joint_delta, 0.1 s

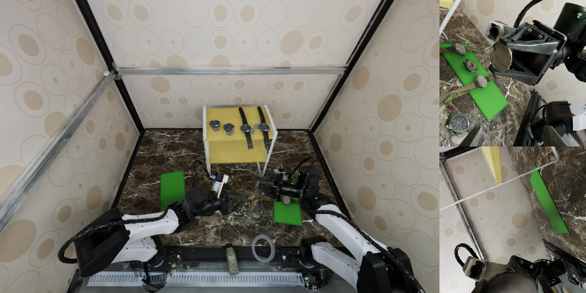R joints 11 57 26 7 -57 86, 241 -118 203, 33 91 -23, -38 -10 -92, 39. L joints -54 71 22 41 19 -41, 179 -30 203, 29 -95 -13, -65 -30 70, 50. Camera -119 53 876, 64 0 -77, 0 -100 1

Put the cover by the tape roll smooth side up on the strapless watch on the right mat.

R474503570282610368496 L420516585282328484499
